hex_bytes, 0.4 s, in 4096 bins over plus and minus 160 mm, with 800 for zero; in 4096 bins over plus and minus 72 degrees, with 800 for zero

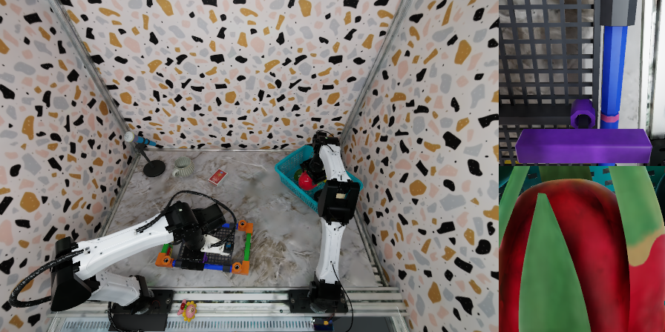R 290 785 589, -3 100 9, 46 9 -88, 71. L -153 733 238, 3 100 1, -9 1 -100, 97. Camera 889, 1 76 64, 100 -1 0

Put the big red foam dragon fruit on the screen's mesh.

55876E4FA8D186D7425DC6DF6AF77282682571811C
